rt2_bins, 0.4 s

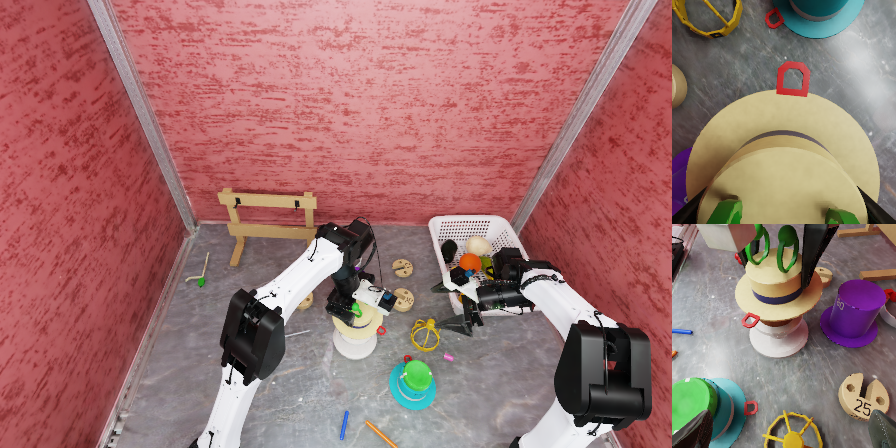R 324 -182 174, 8 87 -49, 99 -10 -2, 90. L 329 12 143, -13 -29 -95, -87 50 -3, 76. Camera -97 72 888, 69 0 -72, 1 -100 2

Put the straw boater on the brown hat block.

0 128 128 128 128 128 128 0 128 128 128 128 128 129 76
